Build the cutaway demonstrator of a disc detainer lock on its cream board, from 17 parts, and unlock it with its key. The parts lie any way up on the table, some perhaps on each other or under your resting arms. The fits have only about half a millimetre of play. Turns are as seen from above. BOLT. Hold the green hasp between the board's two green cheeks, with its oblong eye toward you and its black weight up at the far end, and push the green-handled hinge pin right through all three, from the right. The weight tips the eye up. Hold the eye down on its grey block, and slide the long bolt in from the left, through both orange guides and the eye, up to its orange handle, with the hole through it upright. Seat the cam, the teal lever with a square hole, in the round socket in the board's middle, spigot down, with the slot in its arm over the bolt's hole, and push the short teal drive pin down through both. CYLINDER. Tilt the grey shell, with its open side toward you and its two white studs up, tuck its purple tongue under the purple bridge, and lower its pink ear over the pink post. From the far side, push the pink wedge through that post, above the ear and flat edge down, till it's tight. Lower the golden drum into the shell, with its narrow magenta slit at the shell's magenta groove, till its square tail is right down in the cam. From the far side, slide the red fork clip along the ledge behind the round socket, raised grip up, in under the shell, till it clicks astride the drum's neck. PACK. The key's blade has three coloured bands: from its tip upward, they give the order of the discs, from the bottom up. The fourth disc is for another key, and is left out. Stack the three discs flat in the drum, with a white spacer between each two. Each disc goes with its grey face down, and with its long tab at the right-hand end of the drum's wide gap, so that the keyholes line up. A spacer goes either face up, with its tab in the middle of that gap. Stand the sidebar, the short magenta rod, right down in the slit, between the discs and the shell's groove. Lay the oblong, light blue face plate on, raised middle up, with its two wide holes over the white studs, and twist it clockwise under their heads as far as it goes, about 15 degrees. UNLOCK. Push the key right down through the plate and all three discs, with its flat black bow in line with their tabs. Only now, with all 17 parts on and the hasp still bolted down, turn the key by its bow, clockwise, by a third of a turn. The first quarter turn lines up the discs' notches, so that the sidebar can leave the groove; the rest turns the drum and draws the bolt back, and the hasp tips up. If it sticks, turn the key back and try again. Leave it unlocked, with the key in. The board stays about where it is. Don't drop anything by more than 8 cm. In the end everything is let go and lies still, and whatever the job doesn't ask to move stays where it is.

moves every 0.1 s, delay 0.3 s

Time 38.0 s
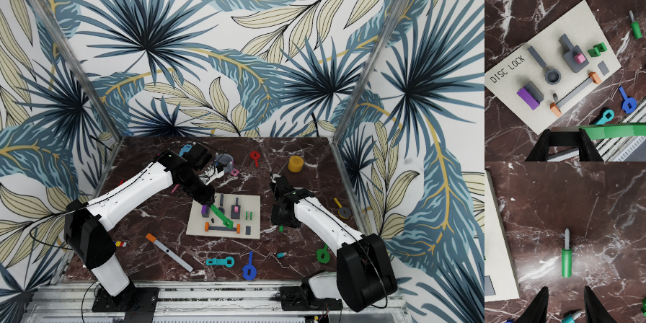C552 R539706338504598519599499483037 L472682347533594505576477439027

hold
hold
hold
R501503498499499499511
R501505498498499497511
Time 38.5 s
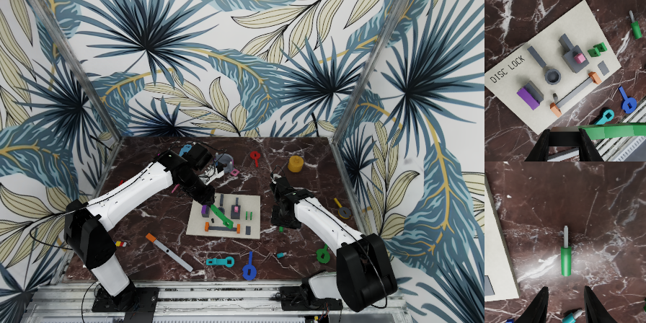C552 R539707337504598518598500482037 L472682347533594505576477439027

R500518500499499497506
R500527503500499497500
R501533505501499497500
R499525509503499498500
R501517513505499498500
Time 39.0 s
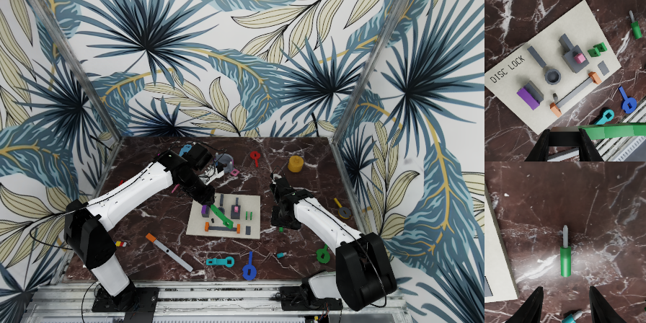C552 R539709336504599517598499482047 L472682347533594505576477439028

R503513514505499498500
R504510511504499498500
R504511508502499497500
R504510506501499497500
R505512504500499497500
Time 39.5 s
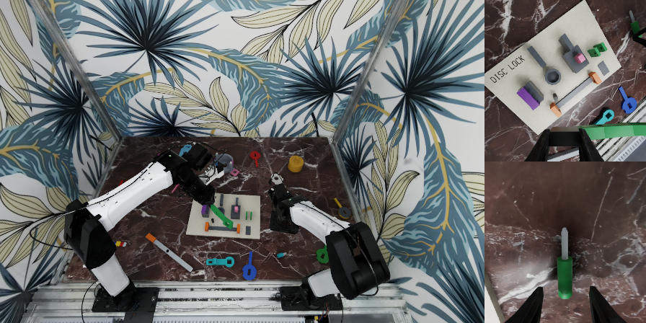C552 R539718337505599517598498482047 L472682347533594505576477439028

R505510503500499497500
R503504504502499498500
R500499505503499500500
R500498505
R501498504
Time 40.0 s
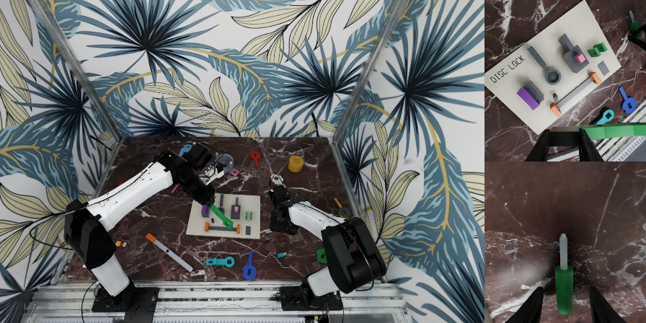C552 R539721337505599516598498481047 L472682347533594505576477439028

R501498504
R501498504
R501499504
R501499504
R501499503
R501499502
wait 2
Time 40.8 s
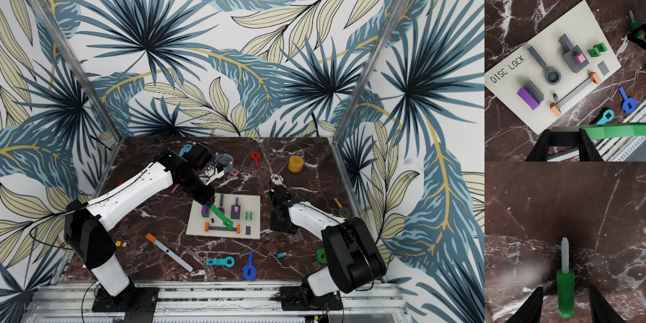C552 R539721338505598518598499481047 L472682347533594505576477439028

hold
hold
R501500500500500499460 L510499505503508499490
R501500500500501499460 L521498510506516498490
R501500500500501500479 L531500515508523497490
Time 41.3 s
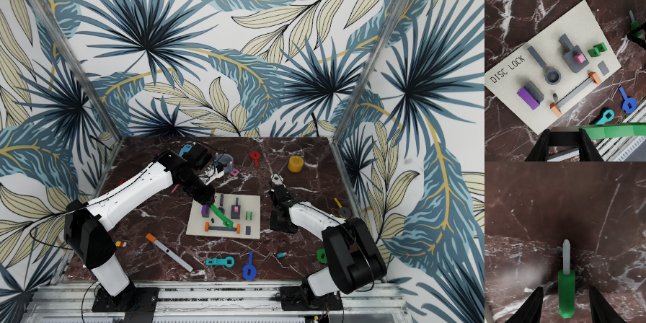C552 R539721339504598519598499482047 L472682347533594505576477439028

R500500500500500500493 L540503516509528496490
R500501500500500500493 L543508514509530496490
R500501499500500500493 L544509514509531495490
R501486497499500500490 L541508513509529495490
R502471495498500499490 L538507511509526495490
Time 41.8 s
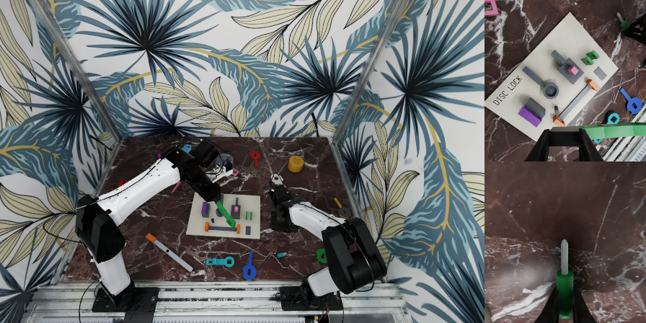C552 R539721339505598519598498482014 L479682351535593505563481425028

R502459495497500499490 L534507509508523495490
R512456497497500497490 L534507507507522495490
R524461494495499495490 L534508507507521495490
R534466490492499493490 L533509506507521495490
R526476489493498493490 L527507504505517496490
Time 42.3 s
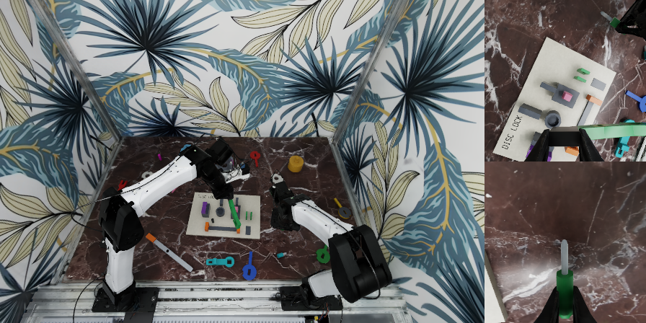C552 R540713339505598520598499482014 L490685355539592503537487408028

R526477488492497494490 L526507503505517496490
R529477486492497494490 L527508504505517495490
R535472485492498494490 L529510503506518495490
R527476488494498495490 L526510501504515496490
R524476484493497495490 L525512501504514497490
